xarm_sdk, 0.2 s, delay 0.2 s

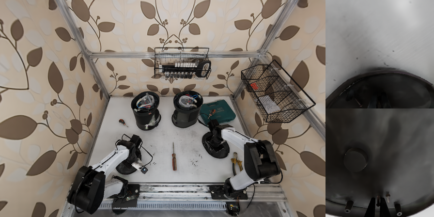R 250 -254 21, -2 -1 -100, -87 -49 3, 4. L 148 253 25, -5 2 -100, -80 60 5, 4. Camera -97 55 909, 61 2 -79, 1 -100 -2
right.set_servo_cartesian([250.1, -254.5, 21.3, 178.5, 0.3, -60.9])
right.set_gripper_position(37)
left.set_servo_cartesian([148.1, 253.5, 24.5, 177.0, -0.4, -127.0])
left.set_gripper_position(37)

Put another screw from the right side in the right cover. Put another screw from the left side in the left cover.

right.set_servo_cartesian([256.6, -253.7, 21.9, 180.1, 0.1, -59.8])
right.set_gripper_position(145)
left.set_servo_cartesian([159.5, 250.1, 22.3, 180.0, 0.3, -128.7])
left.set_gripper_position(150)
